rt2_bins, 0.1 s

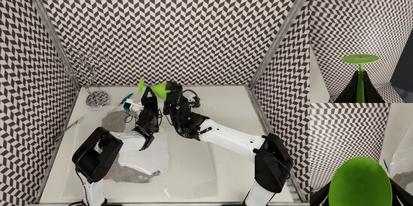R 434 7 283, 96 15 -23, -24 6 -97, 96. L 453 98 278, 97 10 21, -22 7 97, 9. Camera -109 67 878, 63 0 -78, 0 -100 0

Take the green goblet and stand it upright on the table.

0 128 129 129 128 128 128 14 128 128 128 128 128 128 255
